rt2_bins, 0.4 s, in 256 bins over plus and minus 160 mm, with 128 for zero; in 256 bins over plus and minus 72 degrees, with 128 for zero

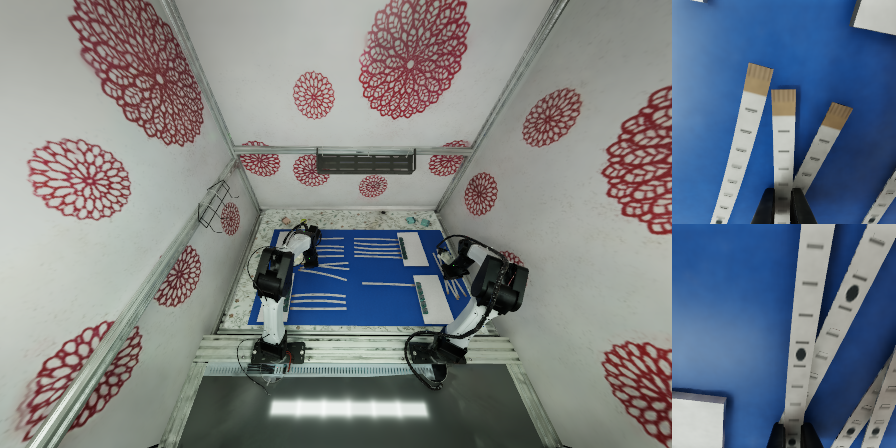R 304 -455 16, -1 1 -100, 17 -99 -1, 8. L 371 206 17, 3 -1 -100, 99 17 3, 9. Camera -94 83 881, 65 0 -76, 0 -100 0

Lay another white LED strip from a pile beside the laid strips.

0 130 132 150 128 128 129 247 127 128 150 128 129 127 242
